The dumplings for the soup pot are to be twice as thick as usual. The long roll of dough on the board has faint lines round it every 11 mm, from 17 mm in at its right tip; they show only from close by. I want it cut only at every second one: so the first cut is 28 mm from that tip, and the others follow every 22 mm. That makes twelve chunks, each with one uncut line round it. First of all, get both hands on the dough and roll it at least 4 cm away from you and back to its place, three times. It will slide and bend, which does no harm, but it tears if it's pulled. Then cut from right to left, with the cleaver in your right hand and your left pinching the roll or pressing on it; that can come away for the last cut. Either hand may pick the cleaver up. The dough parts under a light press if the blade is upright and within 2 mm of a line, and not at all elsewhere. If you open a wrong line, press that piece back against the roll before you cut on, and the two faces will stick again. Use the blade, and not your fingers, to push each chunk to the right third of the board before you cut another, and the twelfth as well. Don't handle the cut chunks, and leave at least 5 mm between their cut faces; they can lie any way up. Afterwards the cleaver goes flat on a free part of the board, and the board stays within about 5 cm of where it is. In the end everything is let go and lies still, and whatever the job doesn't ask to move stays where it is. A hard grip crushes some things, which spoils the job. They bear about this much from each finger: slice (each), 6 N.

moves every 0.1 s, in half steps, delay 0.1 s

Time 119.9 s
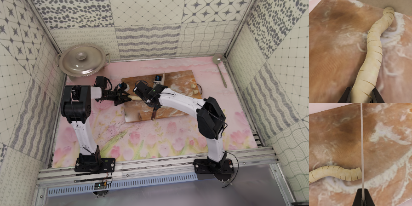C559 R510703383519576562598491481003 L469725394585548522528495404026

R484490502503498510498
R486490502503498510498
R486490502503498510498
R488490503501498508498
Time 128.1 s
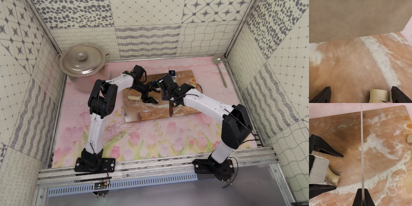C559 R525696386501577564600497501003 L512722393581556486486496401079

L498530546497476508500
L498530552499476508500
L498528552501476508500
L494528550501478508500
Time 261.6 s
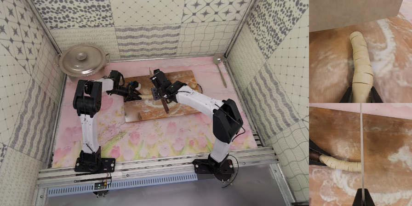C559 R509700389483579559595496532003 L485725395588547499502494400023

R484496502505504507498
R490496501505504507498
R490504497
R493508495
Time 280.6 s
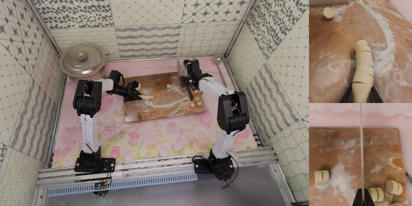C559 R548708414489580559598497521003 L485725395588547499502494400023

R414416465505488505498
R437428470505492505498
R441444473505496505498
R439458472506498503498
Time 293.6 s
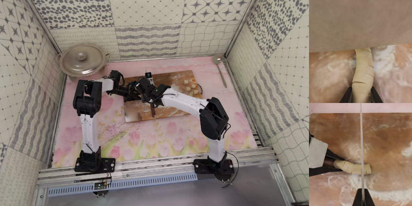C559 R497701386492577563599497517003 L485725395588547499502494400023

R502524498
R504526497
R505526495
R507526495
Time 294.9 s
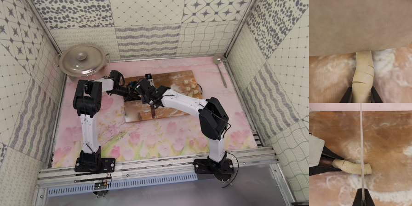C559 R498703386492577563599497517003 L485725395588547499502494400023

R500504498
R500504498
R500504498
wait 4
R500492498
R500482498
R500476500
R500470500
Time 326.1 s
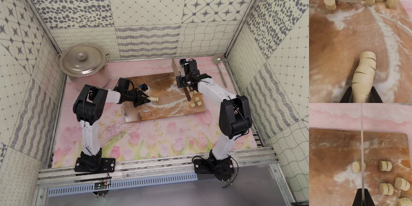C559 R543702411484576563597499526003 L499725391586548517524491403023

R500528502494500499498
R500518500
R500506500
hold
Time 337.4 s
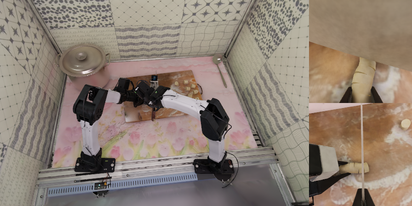C559 R504702382505577563600496497003 L499725391586548517524491403023

R490516501
R492516499
R492516499
R492516499
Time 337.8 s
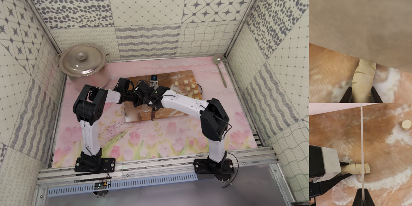C559 R504702383505577564600497496003 L499725391586548517524491403023

R492516499
R494516499
R496518500
R498518498
R500516500
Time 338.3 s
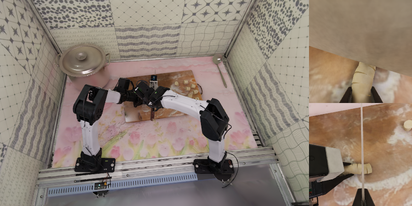C559 R503702383504577564600498497003 L499725391586548517524491403023

R500512500
R500510500
R502504500
hold
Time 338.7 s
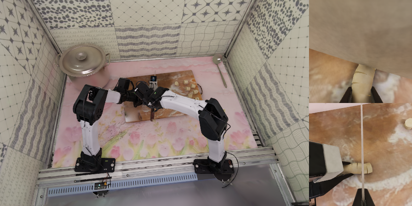C559 R503703383504577564600497497003 L499725391586548517524491403023

hold
R500506498
R500508498
R500512500
R502514498
R502518498
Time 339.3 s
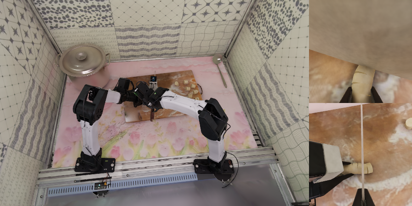C559 R503704383504577564600497497003 L499725391586548517524491403023

R502520498
R502520498
R504522497
R502520496
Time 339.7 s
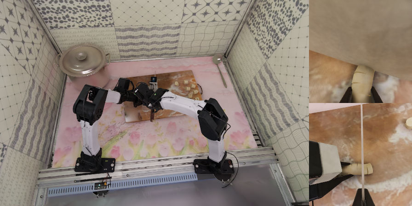C559 R503705383504576565600497496003 L499725391586548517524491403023

R502518496
R502516496
R502516496
R503514494
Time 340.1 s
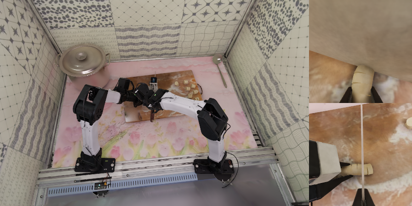C559 R503706383504575565600498496003 L499725391586548517524491403023

R503514494
R502514496
R503514494
R503512494
R503512494
R503512494
R503510494
R501510494
R501510494
R501508494
R501508494
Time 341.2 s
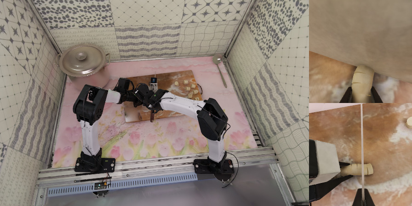C559 R503707383504576565600497496003 L499725391586548517524491403023

R502506496
R500504496
hold
hold
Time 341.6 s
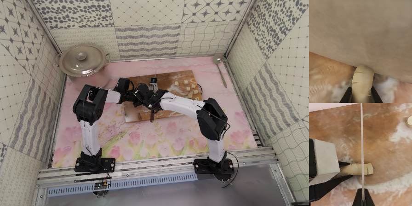C559 R503707383504576565600497496003 L499725391586548517524491403023

hold
hold
hold
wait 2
R506496499500504500498 L500500500500500500517
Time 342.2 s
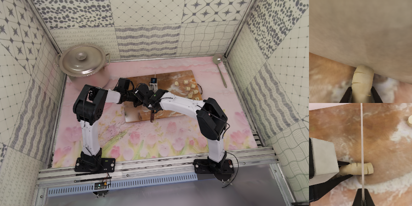C559 R503707383504576564600497496003 L499725391586548517524491403023

R510494497500510500498 L500498500500500500517
R533492494500514500498 L496496500500500500510
R556492489500518498498 L490492499
R585492482500516496498 L482484498
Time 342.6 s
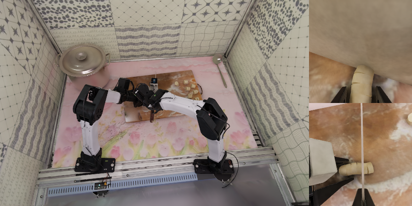C559 R503708383504577564600500493003 L499725391586547517524491403039

R606490473501512494498 L474478495
R608490475497510490498 L475476493
R617490482500506486498 L463464489500496498500
R618488488502500486498 L454456484502494498500
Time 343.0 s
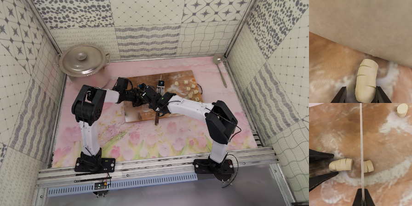C559 R513708379502578563600504491003 L496724391586549518525490404039

R606486491504498484498 L458460483
R599486494506492483498 L448454484502488498500
R585484498508486485498 L438452480500482498500
R581484500508486487498 L438458476498480498500
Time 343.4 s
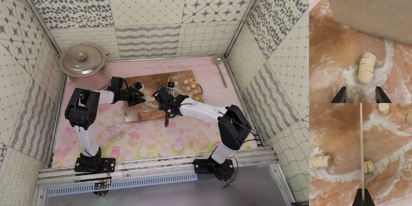C559 R524708376499579562600504496003 L488718388585548523531491405039

R578484502508486487498 L431452484500474498500
R568482506510484487498 L431456486500472500500
R562482508510484487498 L433464486498472500500
R559482509510482487498 L441466489498474502500
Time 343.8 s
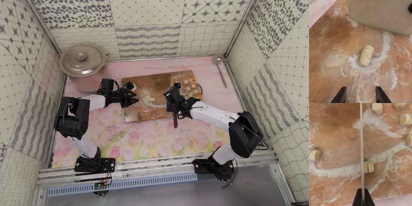C559 R533708375494579561600504505003 L478711386582547534542492410039

R555482511512480487498 L449474490496478501500
R547482512511484489498 L465488492494484501500
R549480514512488487498 L476496495494488501500
R546482516511490489498 L486504496494492501500
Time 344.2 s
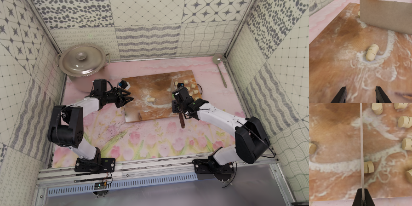C559 R537708374487580559599504516003 L473707385579546540549492413039

R551482514511492489498 L489504495496494501500
R548482516511498489498 L490502497498494502500
R544482516511502489498 L490500499
R542482515513504490498 L492498499
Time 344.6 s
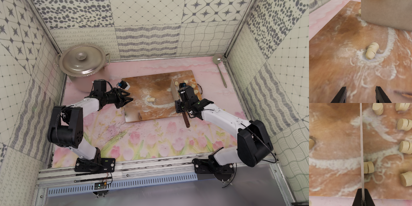C559 R540708375484580558597503523003 L472708385578547540550491414039

R546484516513506492498 L494498501
R550482516513508492498
R546482518511510489498
R540482517511510489498
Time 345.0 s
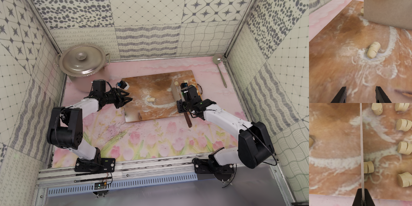C559 R542708375482580557597505524003 L472707385577548542551491415039

R536482517513510490498
R536482517513510490498
R536482517513512490498
R534482516511512489498
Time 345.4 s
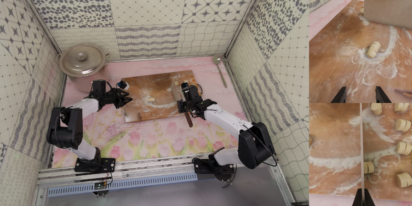C559 R543709375482580557597504525003 L472708385577548542551491415039

R532482516511512489498
R526484515511510491498
R518484514511508493498
R506484513510506497498
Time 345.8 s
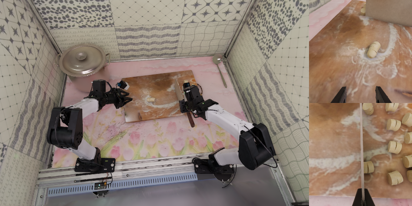C559 R547709375488580559598499521003 L472708385577548542551491415039

R499484512508502501498
R491484509507500505498
R487484508505498507498
R485484508505498507498
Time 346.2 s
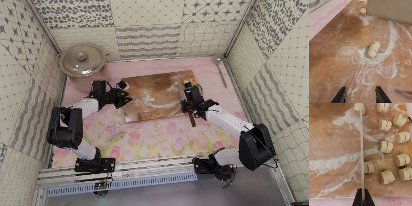C559 R549709376492579560598496519003 L472708385577548542551491415039

R485486508505496507498
R485486508505498507498
R487486508505498507498
R487486508505498507498
R489488507503498506498
R491490505503498506498
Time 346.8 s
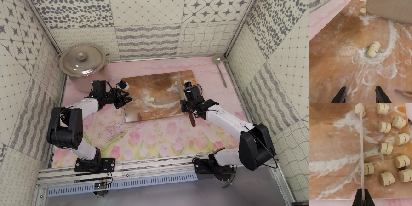C559 R548708376491578561598496519003 L472708385577548542551491415039

R492492503
R494494503
R496496501
hold
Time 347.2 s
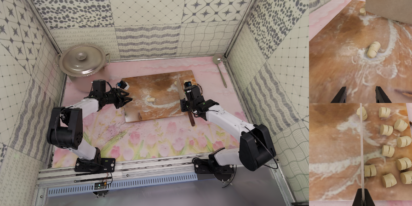C559 R547707377489577562598498520003 L472708385577548542551491415039

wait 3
R498496498
R497494496
R495482491
R493470489
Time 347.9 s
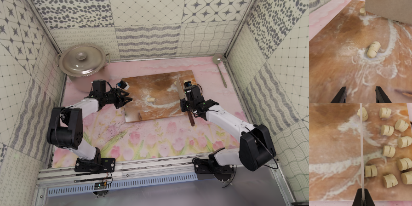C559 R547706377488577562598499519003 L472708385577548542551491415039

R494458487
R497452490
R503462488497502494498
R507474489495502491498
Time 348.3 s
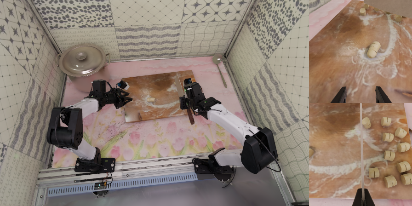C559 R545697377486575564598501520003 L472708385577548542551491415039

R510492487493502491498
R510504487493502491498
R509508489495502491498
R509508491495502493498
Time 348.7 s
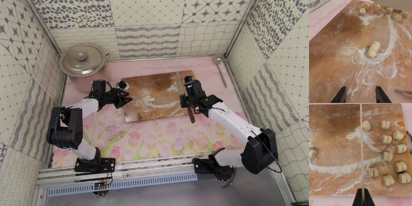C559 R545696376486577563598501520003 L472708385577548542551491415039

R507506495497502494498
R507504495499502494498
R506504497
R504502499
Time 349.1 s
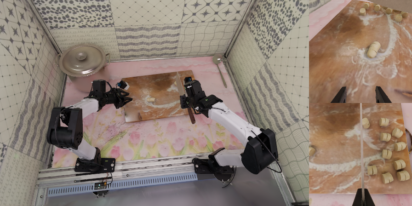C559 R545696375488577562598499520003 L472708385577548542551491415039

hold
hold
hold
hold
